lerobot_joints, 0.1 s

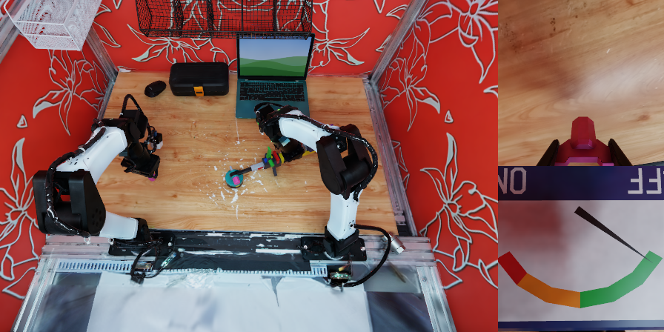R joints 32 112 79 -63 28 100, 322 -198 55, 16 -45 -88, -92 -38 3, 33. L joints 1 82 55 -64 0 17, 219 302 73, -3 0 -100, -28 -96 1, 42. Camera -154 -33 869, 46 0 -89, 2 -100 1
{"right_j1.pos": 32.0, "right_j2.pos": 111.9, "right_j3.pos": 79.1, "right_j4.pos": -62.7, "right_j5.pos": 28.1, "right_j6.pos": 99.9, "right_grip.pos": 34, "left_j1.pos": 0.7, "left_j2.pos": 81.9, "left_j3.pos": 54.5, "left_j4.pos": -64.3, "left_j5.pos": 0.2, "left_j6.pos": 16.9, "left_grip.pos": 43}

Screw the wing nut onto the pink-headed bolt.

{"right_j1.pos": 31.5, "right_j2.pos": 107.4, "right_j3.pos": 81.2, "right_j4.pos": -65.0, "right_j5.pos": 29.2, "right_j6.pos": 97.1, "right_grip.pos": 22, "left_j1.pos": -4.1, "left_j2.pos": 86.0, "left_j3.pos": 62.0, "left_j4.pos": -73.6, "left_j5.pos": 6.3, "left_j6.pos": 6.3, "left_grip.pos": 39}
